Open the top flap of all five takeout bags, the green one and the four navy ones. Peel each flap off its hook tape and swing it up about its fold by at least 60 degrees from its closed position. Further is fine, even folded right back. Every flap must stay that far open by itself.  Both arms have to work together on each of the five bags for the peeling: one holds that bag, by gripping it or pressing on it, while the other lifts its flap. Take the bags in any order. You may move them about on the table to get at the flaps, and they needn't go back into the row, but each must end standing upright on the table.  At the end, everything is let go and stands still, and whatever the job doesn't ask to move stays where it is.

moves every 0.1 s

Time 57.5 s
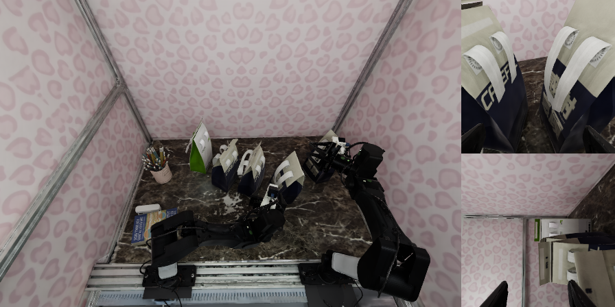C550 R574643372425508565509600499053 L539678346525520595596505473088

R508522500497497501500 L530489495501483496500
R507520500498497501500 L529490494501483497500
R507520499498497501500 L529492494501483497500
R505520499497498501500 L527493494501483498500
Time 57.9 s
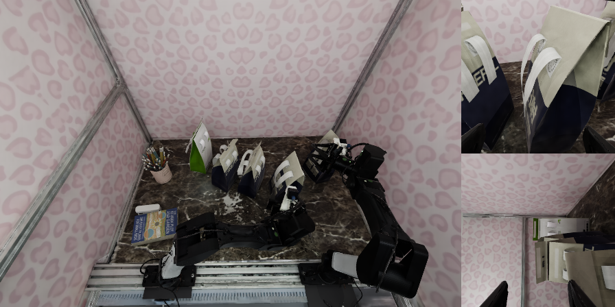C550 R576645372424507564509600499053 L554676343515520597599503484088

R504518499497498501500 L515495496502486499500
R503517500497498501500 L508497497502488500500
R503517500497498501500 L505497499502489500500
R503518500497499501500 L509494500502489499500
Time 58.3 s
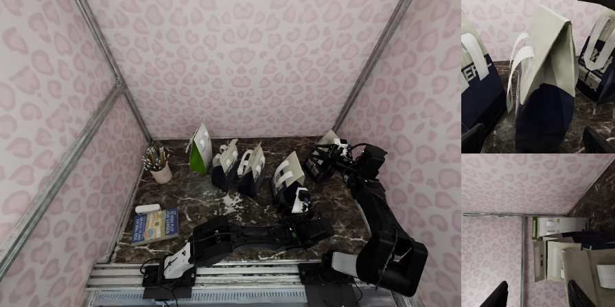C550 R577646372423507564509600499053 L561676341508521598600504491088

R503517500497499501500 L508494499503491498500
R502516500497499501500 L504495498503492499500
R502515500497499501500 L501496498503492500500
R502516500497499501500 L502494499503493499500
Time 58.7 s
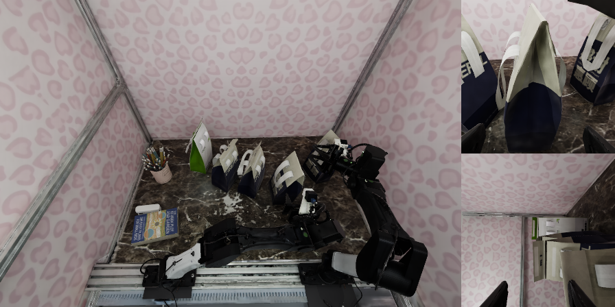C550 R578646371423507564509600500053 L565676340504521598600504495088

R502516500497499501500 L501493500503493499500
R502516501497499501500 L500494500503494500500
R502514501497499501500 L501493500504494499500
R501508500 L498495500504494500500
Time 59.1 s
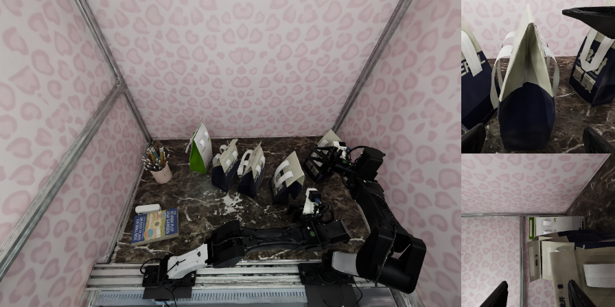C550 R578650372423508563509600497053 L567676340502522598600504497088

R500502499 L496495500504495499500
L494494501504495499500
L494493501504496499500
L495492501504496498500
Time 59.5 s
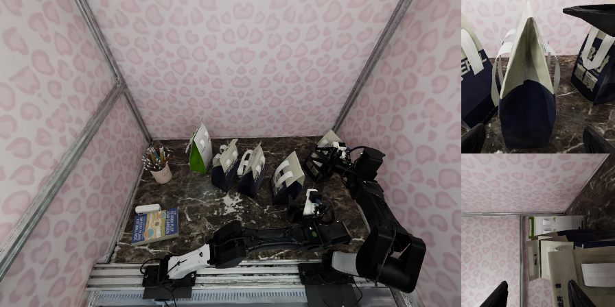C550 R578651372422508563509600497053 L567677340500522598600505498088

L496492501504496498500
L497493501504497498500
L498496501503498499500
hold
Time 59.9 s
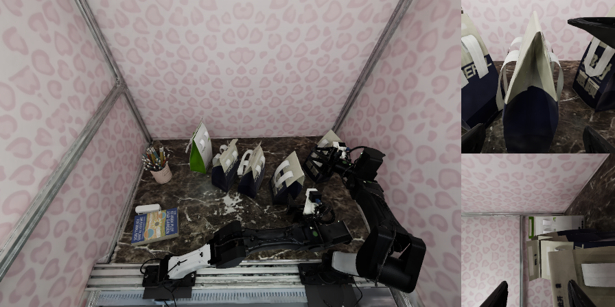C550 R578651372422508563509600497053 L566674340498519598600503501088

hold
hold
L500502500
hold
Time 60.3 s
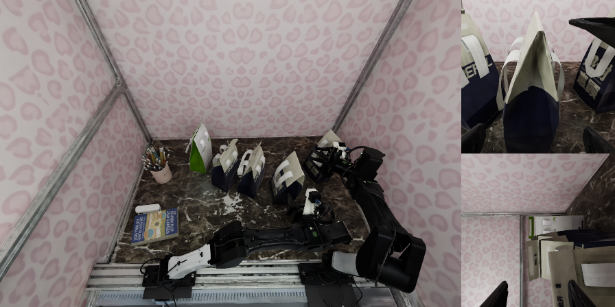C550 R578651372422508563509600497053 L566675340498518598600503502088

hold
L501498500
L500498500
L500498500
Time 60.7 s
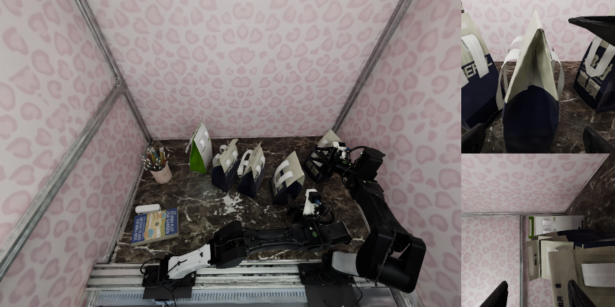C550 R578651372422508563509600497053 L566675340498518598600503502088

L500498500
L499498511
L498498523
L497497532
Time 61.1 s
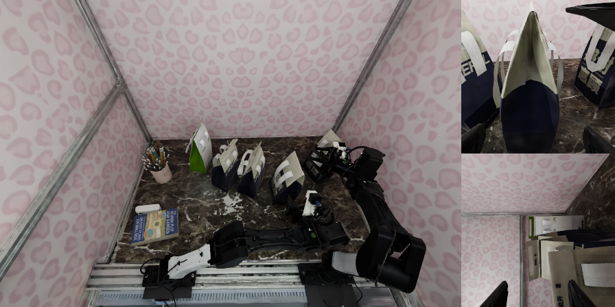C550 R578651372422508563509600497053 L566680341498518598600508501088

L497488538499500496500
L497481534500500493500
L499481525500501492500
L501484513500502493500
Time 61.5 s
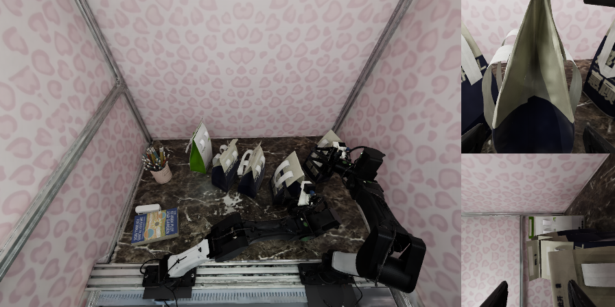C550 R578651372422508563509600497053 L564681351495518598600508503088

L503487508500502494500
L502487504500502495500
L501487504500502495500
L500488503500501495490
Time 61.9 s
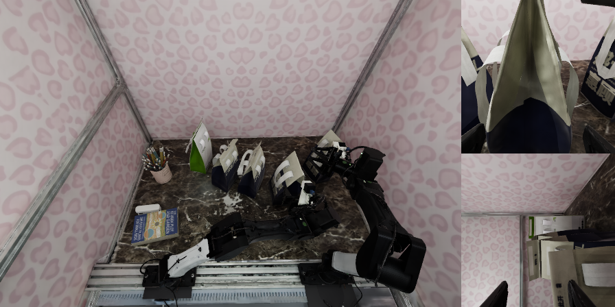C550 R578650371422508563509600497053 L565681352497518598600508502087

L500486503499501495490
L500484503500501495481
L499484503500501495481
L500485503500501495481
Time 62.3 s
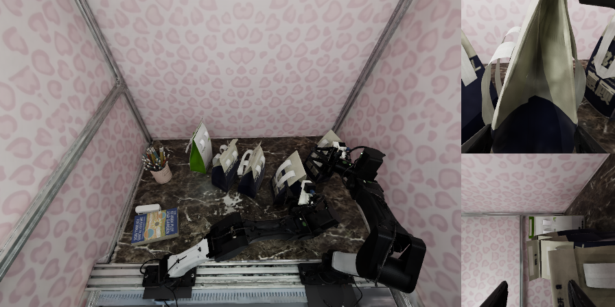C550 R578650371422508563509600497053 L566680352498518598600506501073

L500487501500501496481
L499492502500500497490
L499498502500500499490
L498491503500500500490
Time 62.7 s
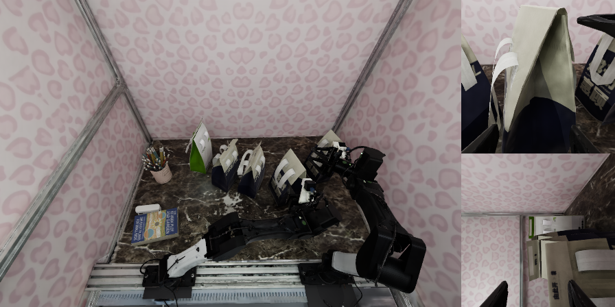C550 R578650371422508563509600497053 L566677352499519598600503500064

L497482504500501500481
L492481512500505500481
L488483517500509500481
L487489520500510501481
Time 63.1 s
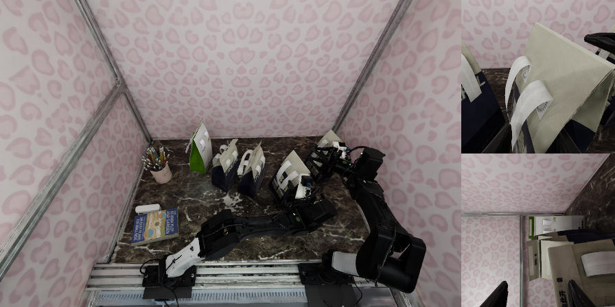C550 R578650371422508563509600497053 L562672355503519598600503496037

L493493520500510500481
L500497515500510500481
L504502508500509500483
L504503505500508501486
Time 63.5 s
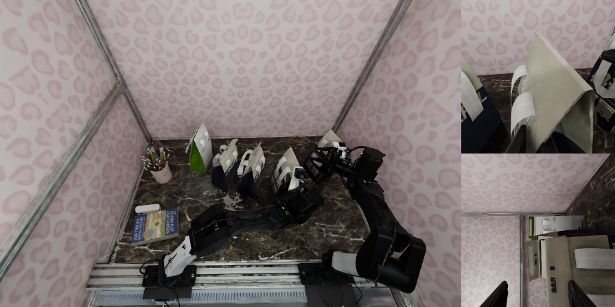C550 R578650371422508563509600497053 L559669360509519598599504490014

L503503505500507500488
L503505507500508499490
L502506508499508499495
L501506508499508499495
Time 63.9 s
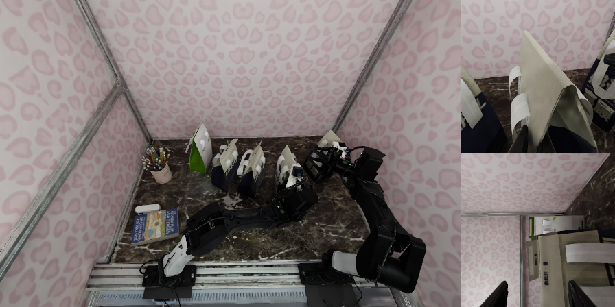C550 R578650371422508563509600497053 L558669361513518597599504486012

L503506507499506499495
L504507504499505500490
L505508502499503500490
L505508500
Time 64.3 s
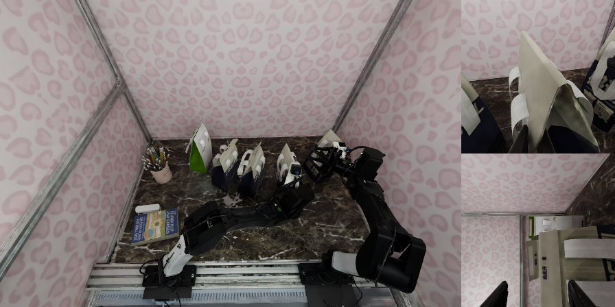C550 R578650371422508563509600497053 L557668363517518597598503482011

L504508500
L504508500
L504508500
L503507500
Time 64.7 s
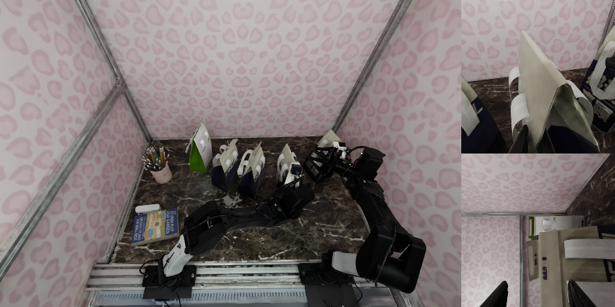C550 R578650371422508563509600497053 L557668363517518597598503482011

L503507500
L502507500
L502507500
L502507500
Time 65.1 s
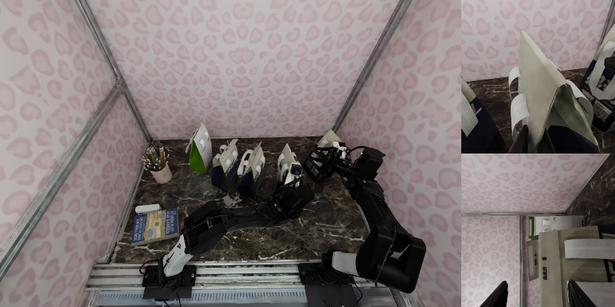C550 R578650371422508563509600497053 L558668363518518597598502481011

L502506500
L502506500
L502506500
L502506500
L502506500
L501506500
L501505500
L501506500
L501505500
L501505500
L501505500
L501505500
L501505500
L501505500
L501504500
L501504500
L501504499
L501504499
L500504500
L500504500
L500504499
L501504499
L500504500
L500504500
L500499500500501502490
L500495501500502502490
L500494503501506507490
L500494505502510511490
L498495507503513515490
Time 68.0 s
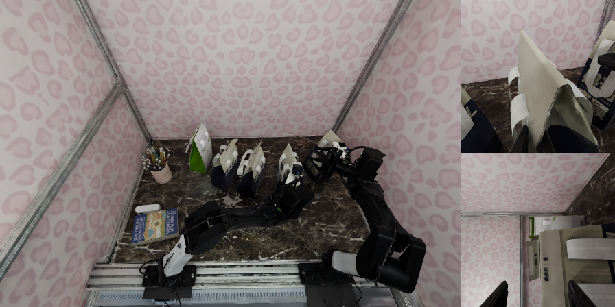C550 R578650371422508563509600497053 L559669363522518596597505476011

L495497509504515518490
L493500510504514519490
L491503511504512520490
L489505510504506517490
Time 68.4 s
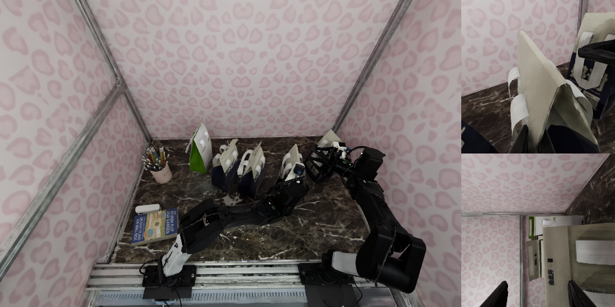C550 R578650371422508563509600497053 L561669364536518592591514461011

L487506508503502514490
L485506507502499512516
L483504508501497511516
L482504508501496510513
